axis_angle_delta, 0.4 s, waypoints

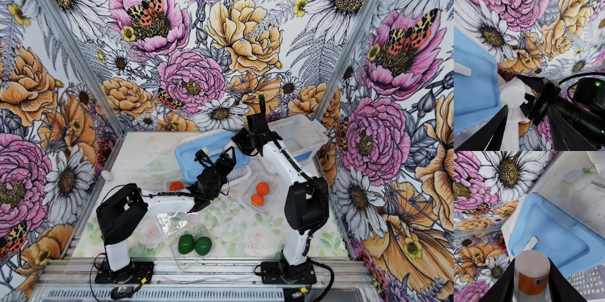R 473 -114 221, 58 45 -68, -35 -61 -71, 44. L 386 -81 249, 94 -34 4, -16 -33 93, 60. Camera -123 -68 867, 64 -1 -76, 0 -100 1

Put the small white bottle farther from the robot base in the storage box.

right position: 0.6 -0.4 0.6; rotation: -0.17 -0.68 -0.71 2.1; gripper: 3.2
left position: 0.0 6.0 -2.0; rotation: 0.98 0.11 0.19 37.4; gripper: 6.1
